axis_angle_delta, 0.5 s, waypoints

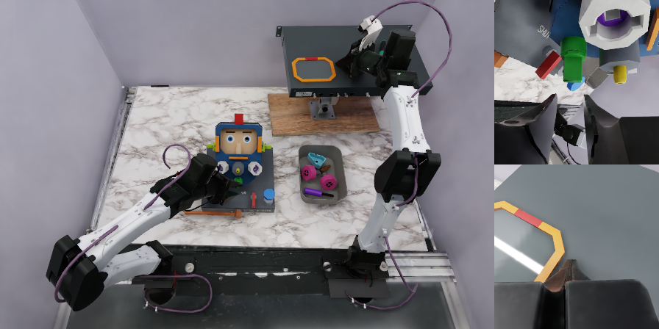R 560 -262 333, 79 55 -27, 57 -82 0, 0. L 208 75 154, 48 -47 -74, 66 -37 66, 30. Camera -164 42 956, 49 -1 -87, -1 -100 1

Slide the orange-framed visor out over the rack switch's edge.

right position: 0.4 1.4 -0.3; rotation: 0.14 0.99 0.03 1.3
left position: -0.7 -2.5 1.4; rotation: 0.81 -0.57 -0.14 18.6; gripper: 0.0
